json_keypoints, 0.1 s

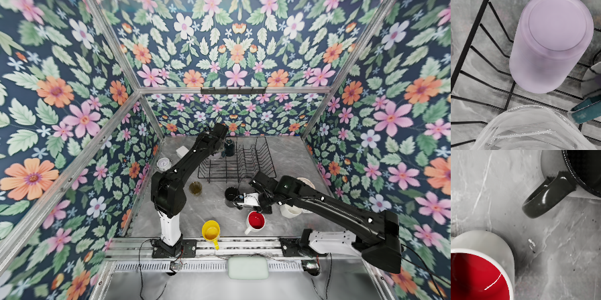R 153 -73 147, 7 27 -96, 100 -4 6, 35. L 458 134 196, 58 12 -81, 32 -94 9, 70. Camera -48 64 801, 63 0 -77, -1 -100 0
{"right": {"points": [144.1, -104.5, 262.8, 125.3, -71.4, 145.8, 180.0, -73.7, 149.2]}, "left": {"points": [389.1, 119.8, 293.2, 472.5, 91.9, 200.0, 444.0, 176.5, 192.3]}}

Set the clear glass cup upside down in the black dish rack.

{"right": {"points": [138.9, -106.8, 249.2, 114.9, -83.7, 130.6, 170.3, -84.9, 132.1]}, "left": {"points": [392.1, 124.1, 272.6, 464.7, 124.3, 173.9, 448.2, 170.5, 174.1]}}
